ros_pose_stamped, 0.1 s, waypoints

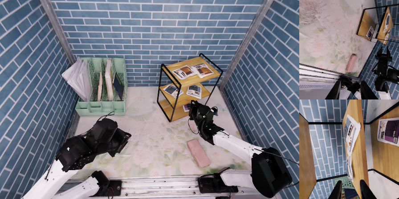R 393 -205 216, 97 0 -26, -26 -2 -97, 28. L 145 158 289, 50 -50 -71, 50 -50 70, 29. Camera -141 80 898, 64 -4 -77, -3 -100 2
right_pose: {position: {x: 0.3930, y: -0.2051, z: 0.2164}, orientation: {x: -0.566, y: 0.555, z: -0.433, w: 0.429}}
right_gripper: {position: 0.0285}
left_pose: {position: {x: 0.1455, y: 0.1578, z: 0.2885}, orientation: {x: 0.855, y: 0.352, z: 0.146, w: 0.351}}
left_gripper: {position: 0.0292}

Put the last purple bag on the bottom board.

right_pose: {position: {x: 0.3354, y: -0.0885, z: 0.1773}, orientation: {x: -0.666, y: 0.472, z: -0.328, w: 0.476}}
right_gripper: {position: 0.0301}
left_pose: {position: {x: 0.1450, y: 0.1573, z: 0.2881}, orientation: {x: 0.855, y: 0.355, z: 0.144, w: 0.348}}
left_gripper: {position: 0.0300}
